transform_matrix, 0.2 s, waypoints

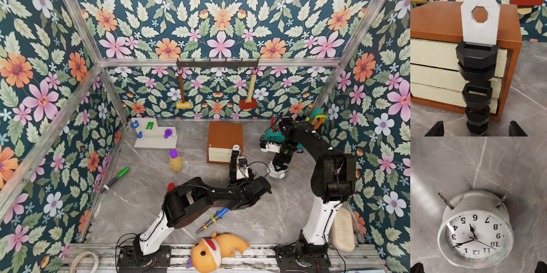R 382 -292 88, 0 0 -100, 87 -50 0, 93. L 346 -77 103, 96 13 -23, 13 -99 0, 55. Camera -119 66 889, 64 1 -77, 0 -100 -1
right matrix: 0.500 0.866 0.001 0.382 0.866 -0.500 -0.001 -0.292 0.000 0.001 -1.000 0.088; gripper: 0.093
left matrix: 0.233 0.131 0.963 0.346 0.027 -0.991 0.128 -0.077 0.972 -0.004 -0.235 0.103; gripper: 0.055

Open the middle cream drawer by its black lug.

right matrix: 0.493 0.870 0.001 0.382 0.870 -0.493 0.001 -0.292 0.002 0.000 -1.000 0.088
left matrix: 0.233 0.136 0.963 0.372 0.037 -0.991 0.131 -0.075 0.972 0.005 -0.236 0.097; gripper: 0.056
